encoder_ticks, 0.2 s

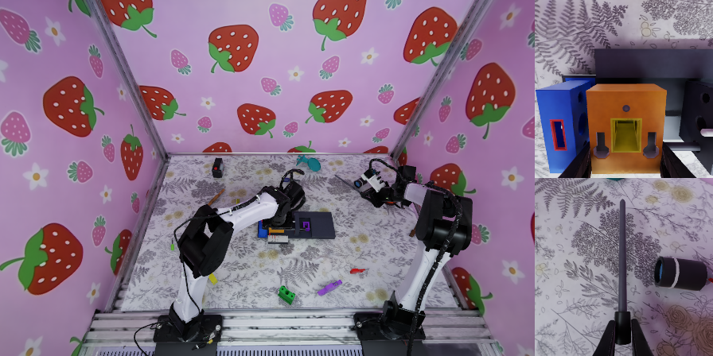R joints -16 119 77 -20 -34 -48, 475 -350 46, 53 43 -73, 64 -77 1, 14. L joints -44 116 89 -52 -10 -42, 324 29 69, 24 -1 -97, -3 -100 1, 56. Camera -123 66 883, 64 0 -77, -1 -100 0
1861,3400,2921,1816,1657,1500,14,1547,3368,3062,1451,1939,1573,56

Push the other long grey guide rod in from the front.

1874,3334,2968,1611,1626,1338,0,1547,3368,3062,1451,1939,1573,15
